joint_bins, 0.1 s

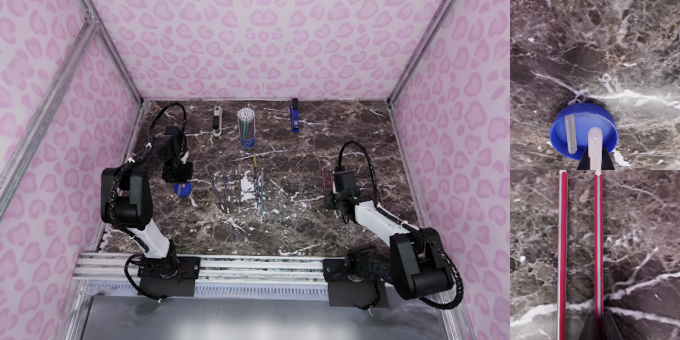R joints 13 68 23 -16 7 11, 253 -268 16, 48 -1 -88, 0 -100 1, 6. L joints -2 98 65 -56 1 -3, 298 291 50, 0 -2 -100, 2 -100 2, 8. Camera -163 -3 963, 49 3 -87, 2 -100 -2

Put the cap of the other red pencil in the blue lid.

128 129 128 128 128 128 65 128 128 127 130 128 128 0
